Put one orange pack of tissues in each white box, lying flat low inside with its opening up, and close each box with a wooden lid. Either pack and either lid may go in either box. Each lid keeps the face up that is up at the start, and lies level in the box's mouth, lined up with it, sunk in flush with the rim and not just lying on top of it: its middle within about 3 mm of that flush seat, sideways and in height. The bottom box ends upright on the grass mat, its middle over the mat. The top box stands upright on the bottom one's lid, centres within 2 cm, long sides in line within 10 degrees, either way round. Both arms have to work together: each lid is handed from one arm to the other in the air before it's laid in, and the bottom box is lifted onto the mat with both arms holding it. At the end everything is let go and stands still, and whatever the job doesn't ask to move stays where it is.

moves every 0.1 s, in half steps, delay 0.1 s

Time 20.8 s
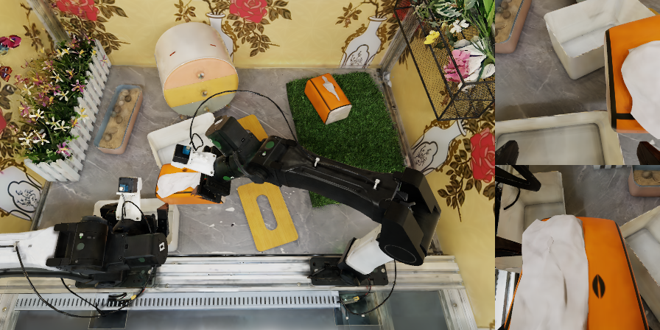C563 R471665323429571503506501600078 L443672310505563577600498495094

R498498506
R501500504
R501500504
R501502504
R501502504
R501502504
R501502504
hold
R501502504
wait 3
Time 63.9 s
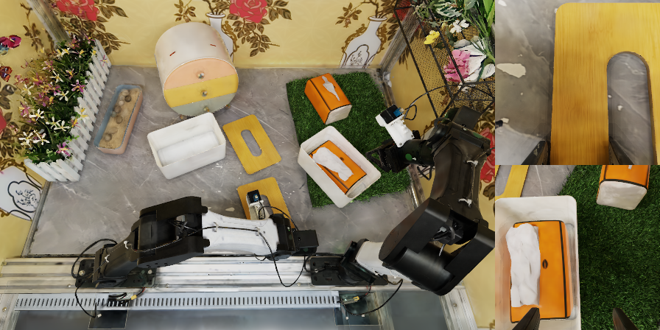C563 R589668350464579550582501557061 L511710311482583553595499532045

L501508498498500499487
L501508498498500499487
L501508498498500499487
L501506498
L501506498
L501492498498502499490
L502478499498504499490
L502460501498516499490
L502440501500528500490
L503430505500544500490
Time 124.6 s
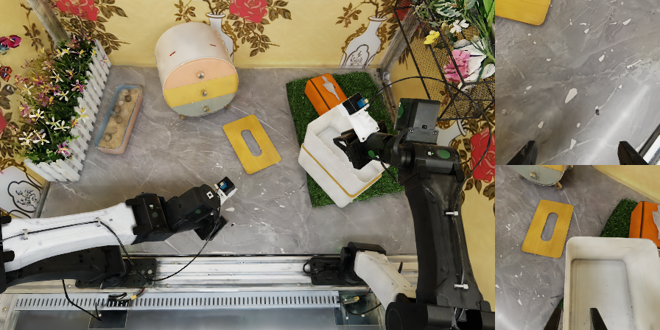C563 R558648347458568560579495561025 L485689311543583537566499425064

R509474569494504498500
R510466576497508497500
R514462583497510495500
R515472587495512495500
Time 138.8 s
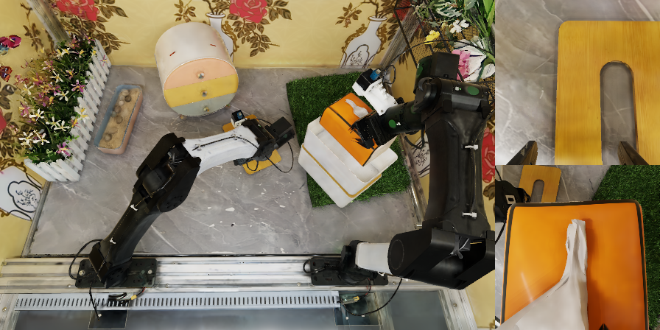C563 R569646351468586540581503559078 L500705370476583551589498545064

R503580503509498498490 L497550497
R504572507509498498490 L499538498
R504562509511498499490 L499530498
R501546511511498499490 L497526497
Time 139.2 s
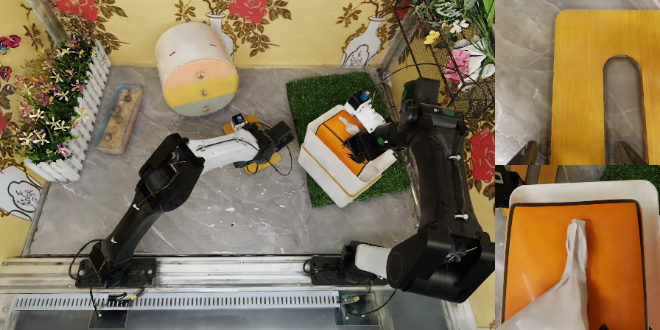C563 R569660349468586538581504559078 L500708370476583551589498545064

R500538508511498499490 L495526496
R500522506511498499490 L495526496
R499514502509498498490 L495524495
R498506499506498500490 L495516496
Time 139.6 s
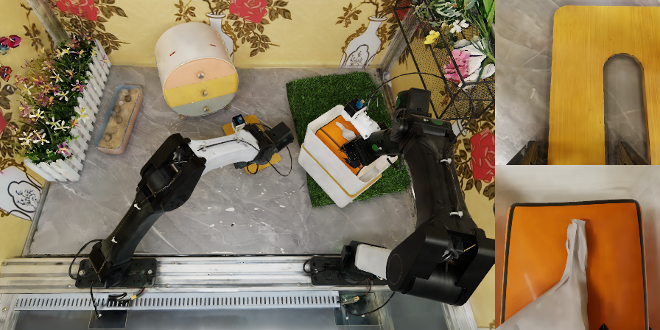C563 R570667351468586540581502559078 L500710370475583551589499545064

L497508497
R497502495502498501514 L497508497498500501466
R498504493502498501508 L497508497498500501466
R498504493502498501506 L499508498498500499482
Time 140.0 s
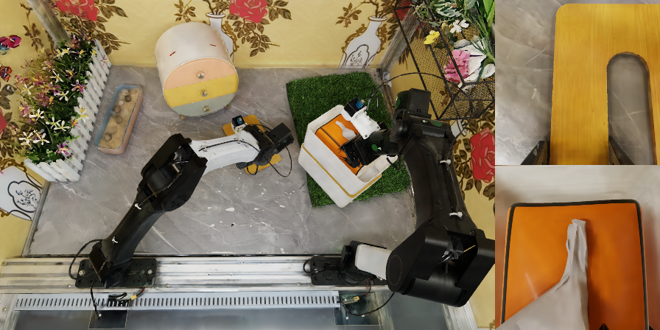C563 R570667351468585542580500559084 L500710370474582551589499546046

R498504491 L499508498498500499488
R498506491 L499508498498500499488
R500508494 L499508498498500499488
R499506496 L499508496
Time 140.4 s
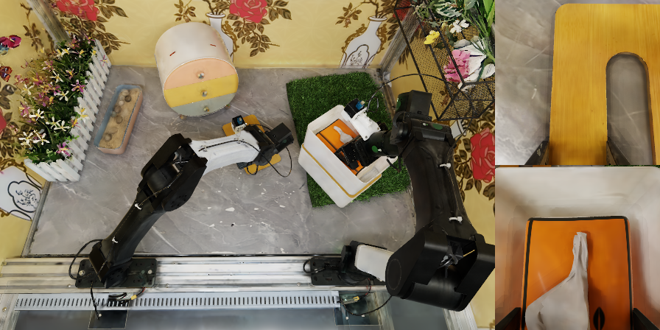C563 R570666351468584544580499560086 L500710370474582551589499546043

R499502496 L499504496
R499496498 L499500496
R499470498 L500484494498510499490
R499444498 L498466491498518499490
R499416498 L496454486498530499490
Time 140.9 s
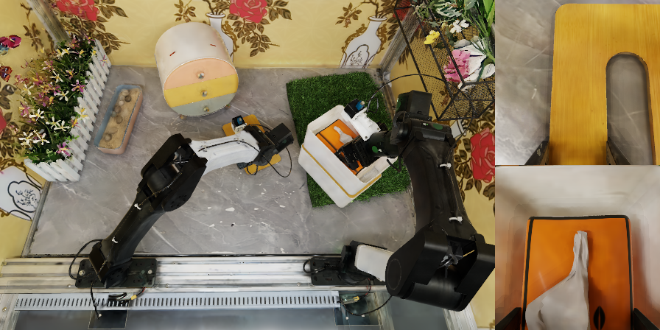C563 R570665351468584543580499560086 L500710370475582551589499545043

R497408495 L495442480498538499490
R495426488491498502500 L499434483498540499490
R481442472489490503500 L504424480499548498490
R470452458488482505500 L510416480502554494490
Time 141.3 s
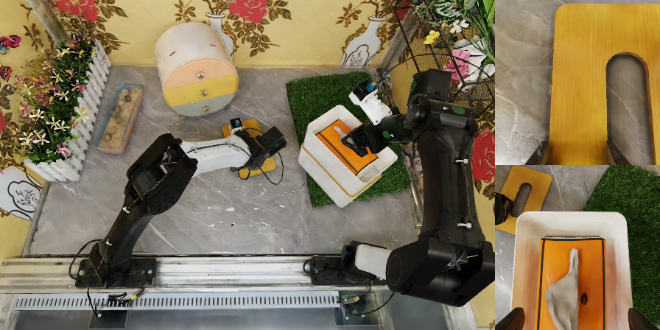C563 R570651352469583547580496560086 L497709367479583552594502535043

R452470441491470508500 L510408474504560493490
R443484432493460509500 L513402477507564490490
R433498427495454509500 L518400480510564486490
R430502424499450510500 L521396485513564485490
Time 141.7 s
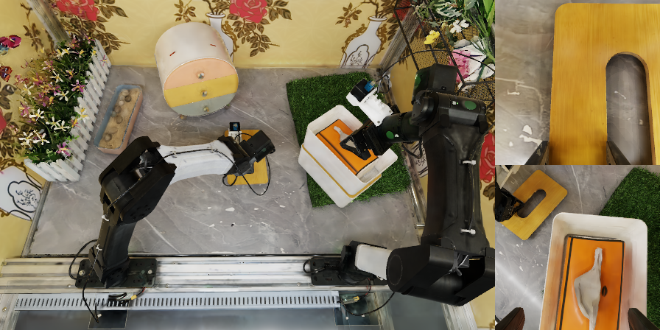C563 R566646347462583541573499568086 L493706359489586550599507510043

R432512426497450510500 L522394488515564484490
R432514431497450510500 L521396485515564484490
R435518438499452510500 L522398481515564484490
R438520441499454510500 L524398480515564484490
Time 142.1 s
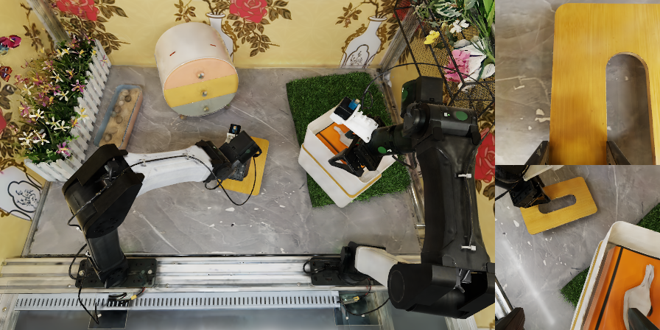C563 R555647336449580531552501585086 L490699352507588548597505478043

R441526444499456510500 L529398477515564484490
R442526448499456510500 L532400474515564484490
R443530452499458510494 L539402474515564484490
R446530457501458511494 L542406470515564484490
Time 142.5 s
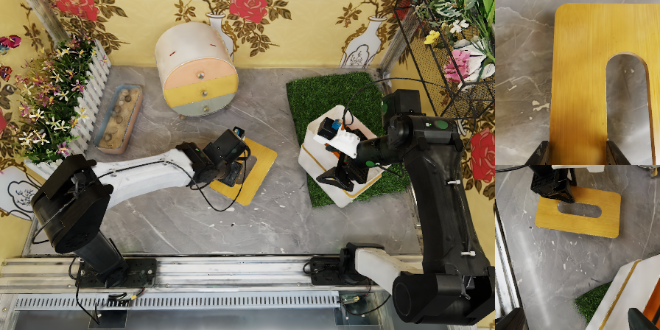C563 R546652328440578518532503595085 L491692346522588543588502452043

R448530464503460511491 L548410470515564485490
R451530469504460509494 L549414468513564485490
R452530472505462510491 L557416468512564487490
R452532472504462509494 L566410471513564485490
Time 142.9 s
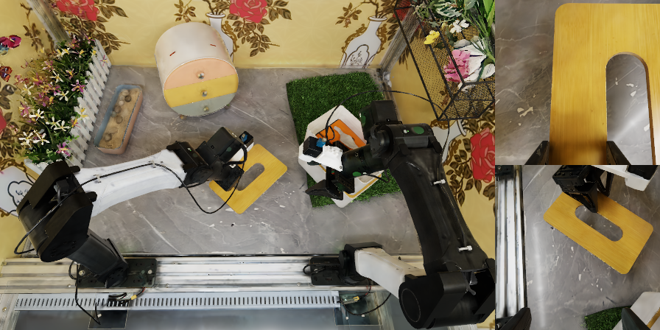C563 R538657323435575505511503599074 L494689340533588534571500430043

R455532475504466509491 L573404477514562481490
R460528478502470509494 L574408482514558479490
R467522484502474509500 L564422479511552482490
R472518488500478506500 L555434480510546486490
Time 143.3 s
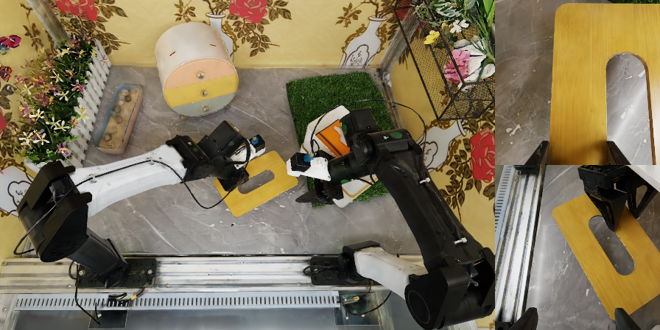C563 R533662319432573496495501600065 L500683337542587526554499416044

R476516489498482506500 L549440483510538486490
R479514488499484504500 L545440488510534486490
R481514486497486503500 L545438490511530484490
R483512487497488503500 L544436492509528484490
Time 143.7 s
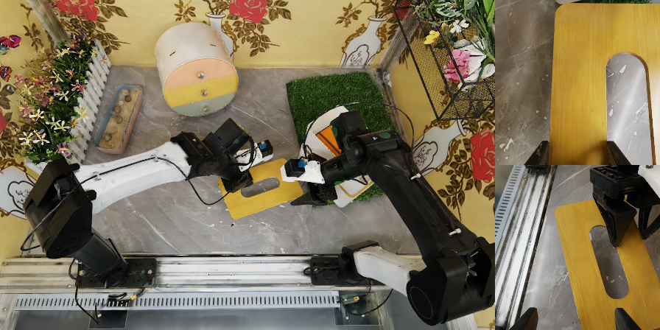C563 R529665318431572491485498599065 L504682334546587517539498408044

R485512487495488503500 L544436492509526484490
R485512487495488503500 L542436491509526484490
R489510488493492502500 L537440494509522484490
R491506489494494500500 L533442495511516484490
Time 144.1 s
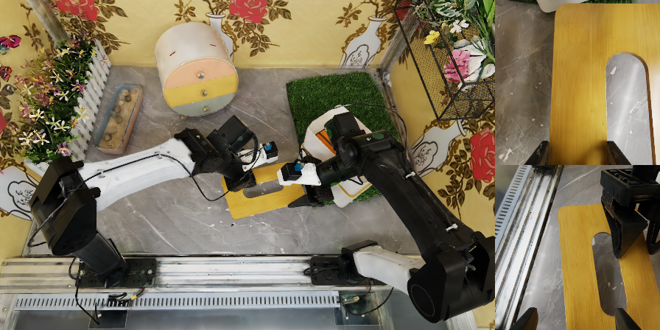C563 R527667317431571488479497598065 L507681333548587513531498405044

R495504490494498500500 L530444498511512484490
R495502490494498500500 L529444500511510484490
R496502491494498500500 L529444502511510482490
R496502491494498500500 L529444502509510482490
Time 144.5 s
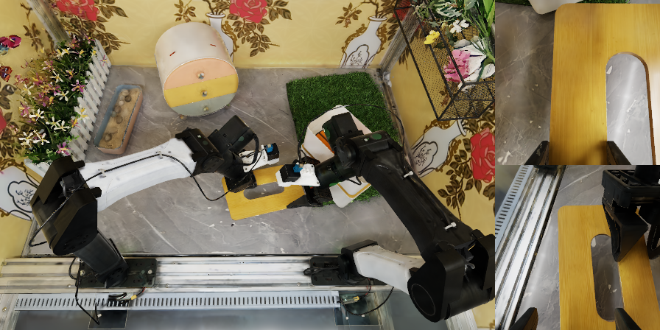C563 R527667317431571487478497598065 L507681333548587512528497404044

R498502491494498500500 L524448503509508484490
R500502494494500500500 L520454502508506486490
R500502494 L512466501507504490490
R502502494 L506474502506502493490
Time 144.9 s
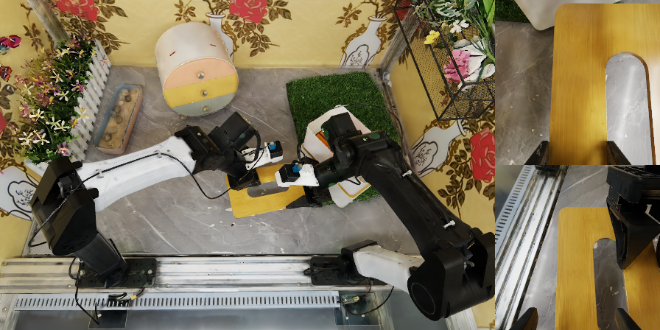C563 R526667316430570486478498597065 L510677333552585512525498403044

R502502494 L503484503504500495490
L501492502
hold
hold
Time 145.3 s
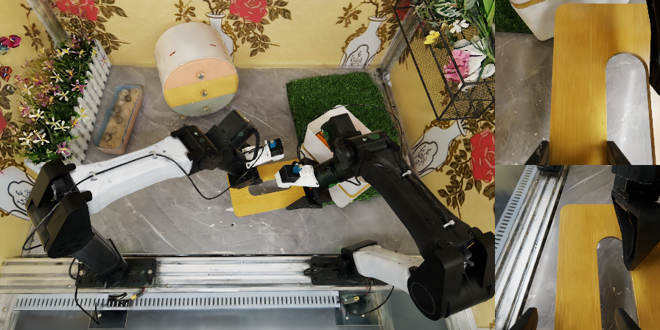C563 R526667316430570485478499597065 L511674333555583513524500403044

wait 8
R499504502
R498512501500498500500
R498520501
R496524505
R496524507
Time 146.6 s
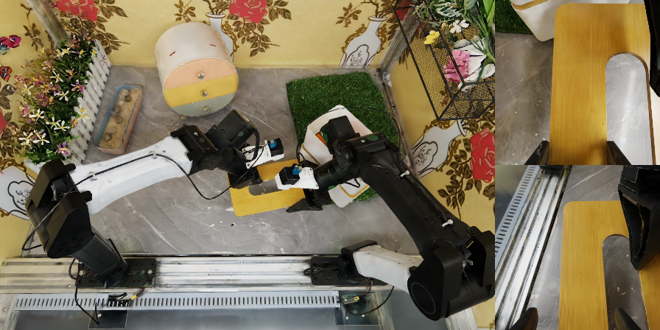C563 R526669314431570483477501597065 L511674333555583513524500403044

R495516511
R495516511
R495516511
R495520509
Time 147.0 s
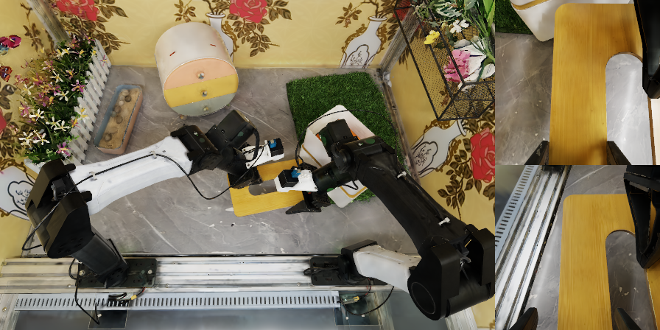C563 R526672314431570483477501597065 L511674333555583513524500403044

R495518509
R495514511
R497510512
R497506512
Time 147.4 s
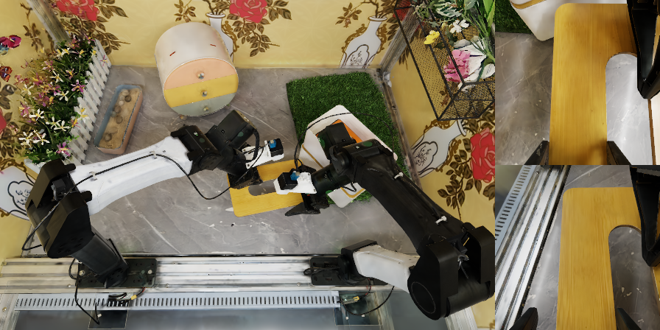C563 R526674314431570483477501597065 L511674333555583513524500403044

R497506510
R498504508
R498504508
R498502508
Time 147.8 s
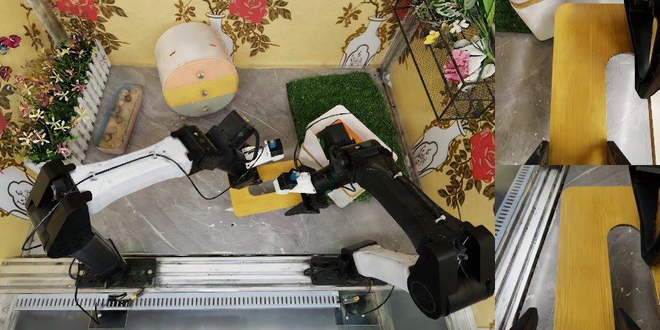C563 R526675314431570483477501597065 L511674333555583513524500403044

R498502508
R498502508
R498502506
hold
hold
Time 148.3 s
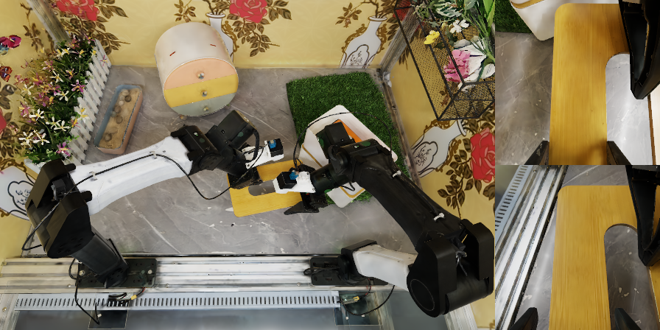C563 R526675315431570483477500597065 L511674333555583513524500403044

hold
hold
R500500500498500499465
R500500500498500499465
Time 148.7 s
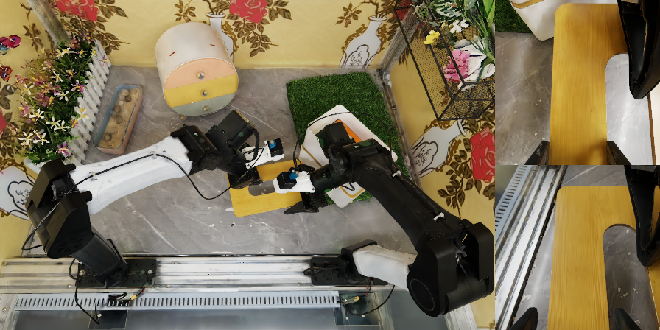C563 R526675316430570484477499597057 L511674333555583513523499403044

R501500498499500498481
R501498498497500497483
R501498498497502497483
R501498498497502497483
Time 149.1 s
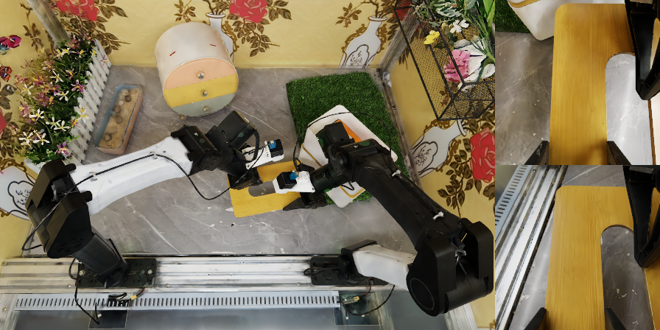C563 R526675316430570484476498597047 L511674332555583512523499403044

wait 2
L501498504502500501521
L501498504502500501521
L501500502502500501516
R501498504506498502490
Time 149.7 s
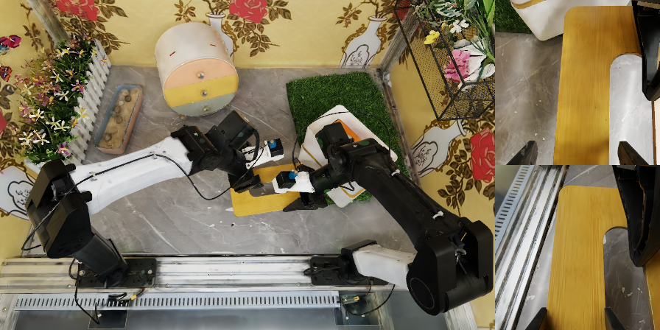C563 R526675315431570482478503597046 L511674333555583513524500403064

R500498506508496502490
R498498506508496502490
R498498506508496502490
R498498506508496502490
R498498506506498502490 L495484496
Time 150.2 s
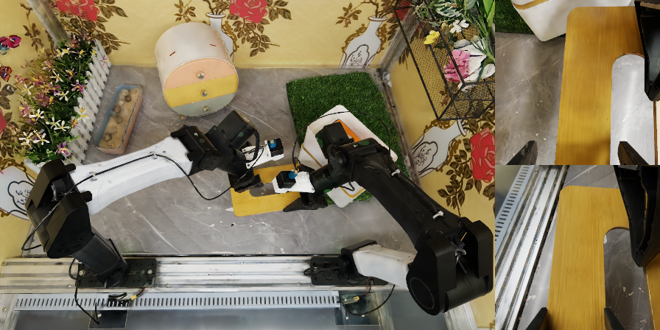C563 R526675315431570482477503597046 L511674333555583514524500403064

R498498506 L490468497
R499498504 L473446492
R499500504 L458430486
L452438486
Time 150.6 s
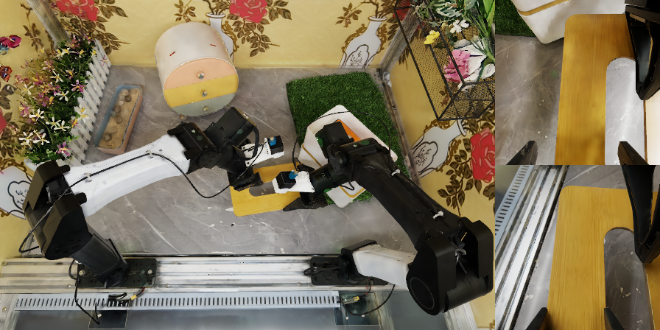C563 R526675315431570482477501597045 L510669333555582514524501403064

L435458481
L422480474493502504500
L409494468492504506500
R502496499 L403508462490504505500
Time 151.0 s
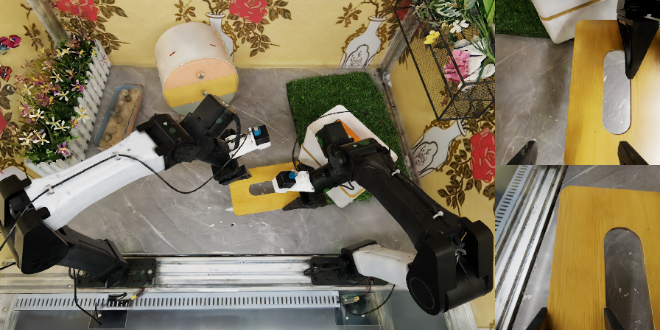C563 R526675315431570483477501597045 L502659332557581518526503403064

R503492497500502500490 L403518460490506505500
R503492497 L429524465490508507500
R507474490498512499490 L454524470490508505500
R511456484496522499490 L474522474491508504500
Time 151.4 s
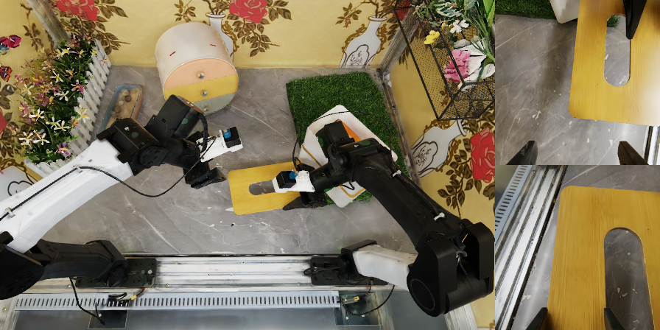C563 R526675316431570484477500597045 L487658329556581519528503404064

R517432478496536499490 L481526478490506505500
R520418473492546500490 L487520482491506504500
R519442476488538499490 L494516486491506502500
R524446482482542497490 L495516488491504502500
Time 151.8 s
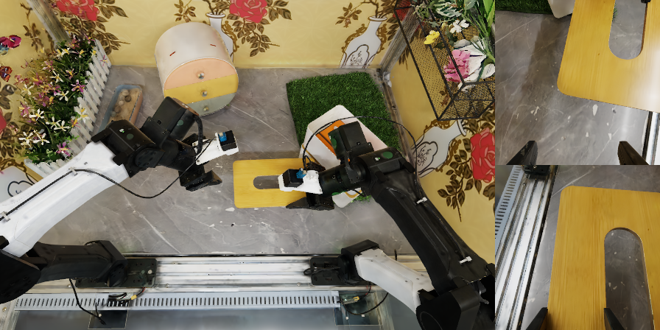C563 R527663313428569498490493599045 L485658328555582517525503403064

R529448487480548496490 L495516488491504502500
R524460494483540495490 L495516488491504502500
R533458507487544496490 L495516488491502502500
R545456519486548498490 L496514491493502502500
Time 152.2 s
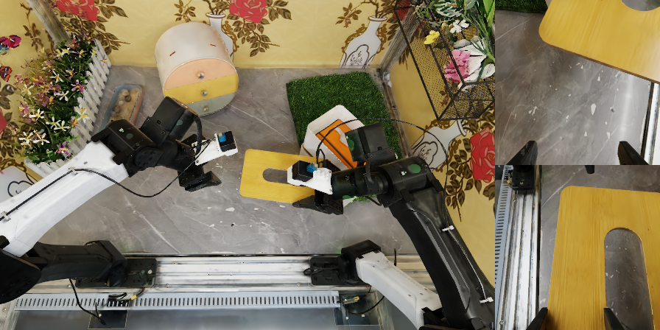C563 R531654311429569509509496600045 L484659327555582515524502403064

R558460537488556497490 L499508496
R565468548490556497490 L501504498
R545486532490538497490
R548498535490538499490
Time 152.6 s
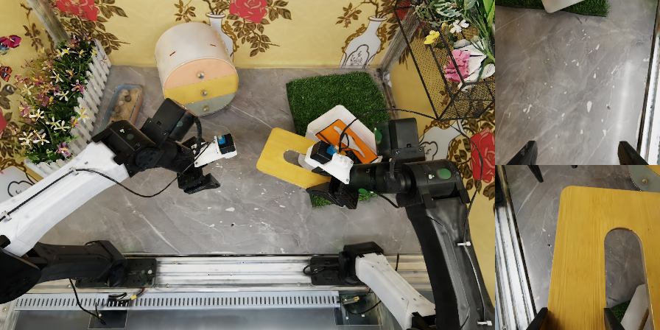C563 R539646317434570527536498593045 L484660326555582513523500403064

R555504541490540499490
R548502535494534500490
R555506532496534499490
R557512527496534499490
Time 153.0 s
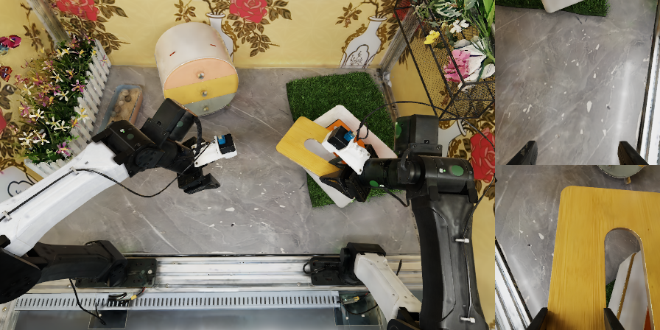C563 R548646323440571537553500585045 L484660326555582513523499403064

R548512522498528499490
R546518515498526499490
R540524512498524499490
R541526510498522499490
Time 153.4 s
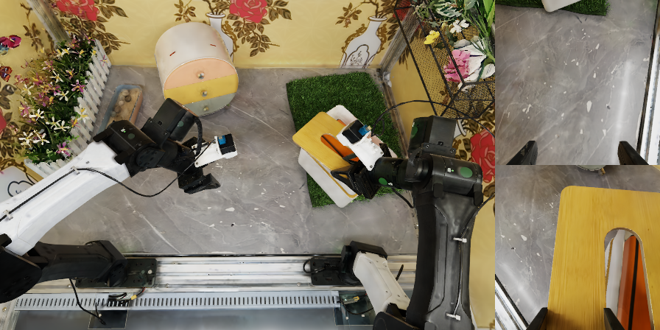C563 R554647326447571545565501576045 L484660326555583513523499403064

R537524510498520499490
R532520511500516500490
R526518510501514498490
R523518509501512498490
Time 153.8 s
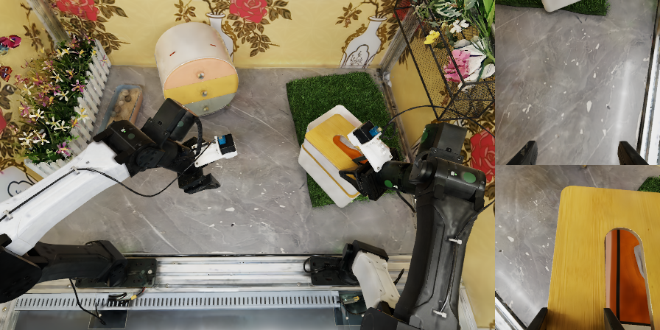C563 R560649327452572550574502567045 L484660326555583513523499403064

R519516507501508498490
R521516508500510500490
R521516508500510500490
R519518507500508500490
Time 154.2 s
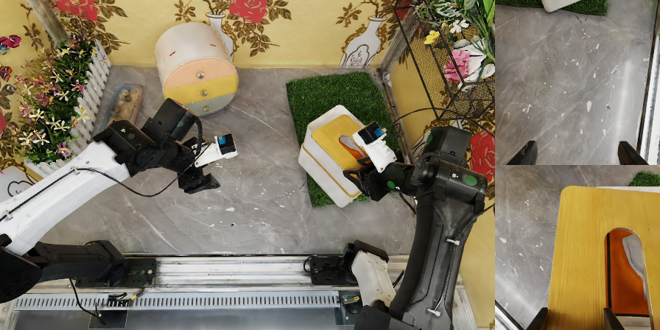C563 R564650327456572553578502562045 L484660326555583513523499403064

R512514508
R509512507
R505510505
R505510505
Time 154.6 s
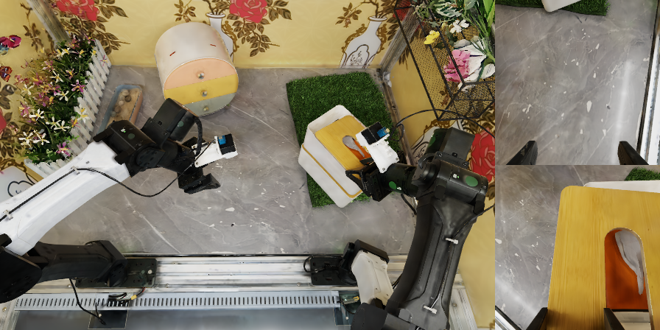C563 R565651327457572554580502560045 L484660326555583513523499403064

R503510505
R503510505
R503508505
R501504504
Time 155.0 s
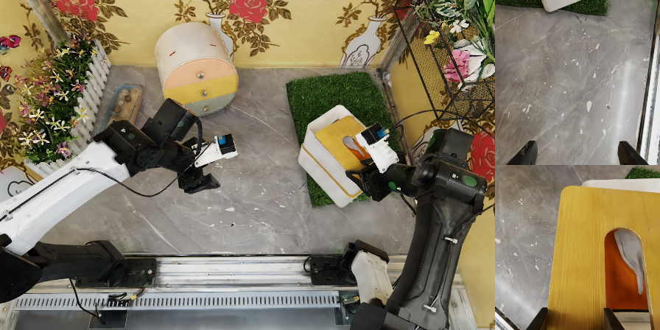C563 R566652328458572554580502560045 L484660326555583513523499403064

hold
hold
hold
hold
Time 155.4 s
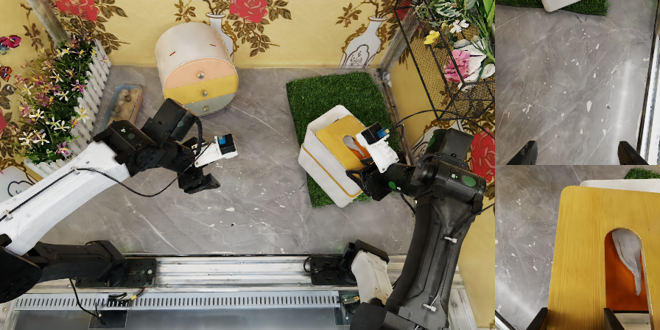C563 R566652328458572555580501560045 L484660326555583513523499403064

hold
R501502504498500499490
R501506511499496498490
R503508520499494496490
R506510524502490494490
R505512526502492492490
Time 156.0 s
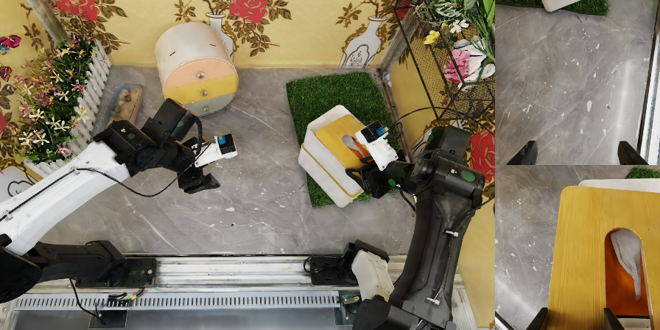C563 R566653330457573553579502561045 L484660326555583513524499403064

R503512526502494492490
R500510521502494492490
R503510520502498494490
R503508518
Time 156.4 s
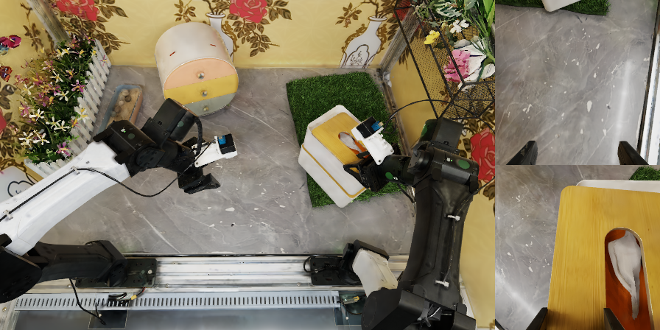C563 R566656334455574551576502565045 L484660326555583513524499403064

R502510515
R501508511
R504508509
R504508509
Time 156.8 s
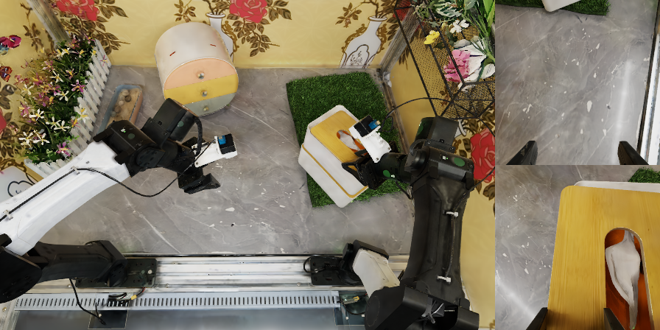C563 R566657336455574551576501565045 L484660326555583513524499403064

R502506507
R503504503
hold
hold
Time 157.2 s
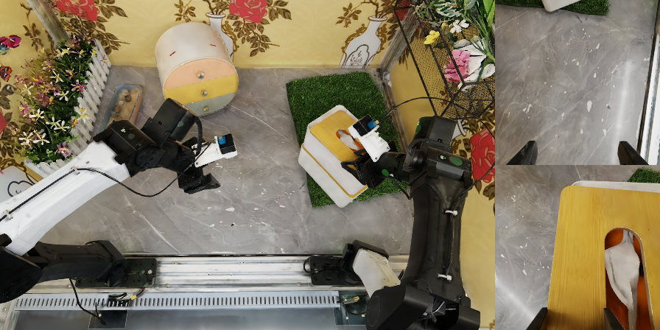C563 R566658337455574551576501565045 L484660326555583513524499403064

hold
hold
hold
hold
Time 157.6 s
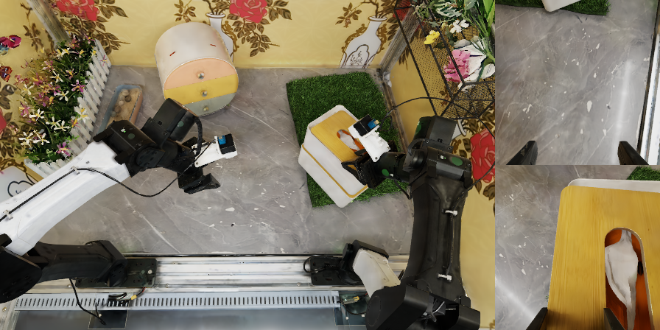C563 R566658337456574551576500565045 L484660326555583513524499403064

hold
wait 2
R497498503
R496496505502498501490
R498496508
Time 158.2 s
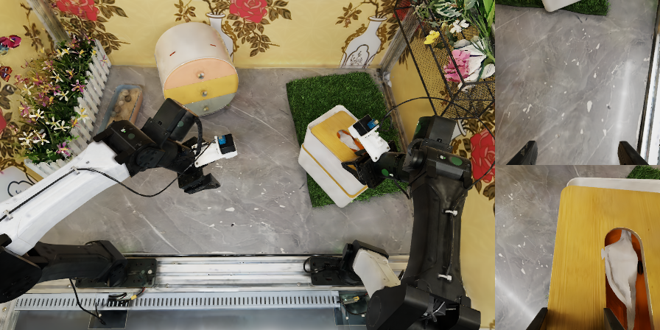C563 R566658337457574551576500565045 L484660326555583513524499403064

R499494510504498501490
R498494516
R495494517
R492494521
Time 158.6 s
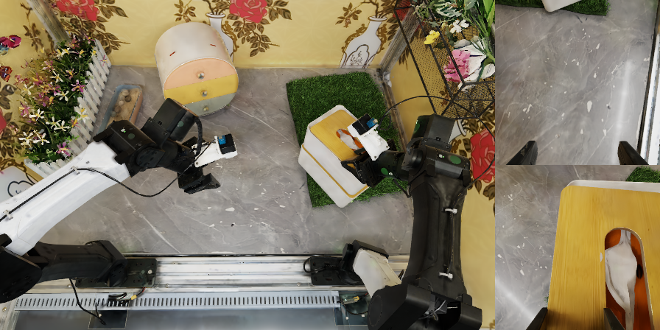C563 R566658338456574551576500565045 L484660326555583513524499403064

R494492521
R497492518
R502492515
R503490511
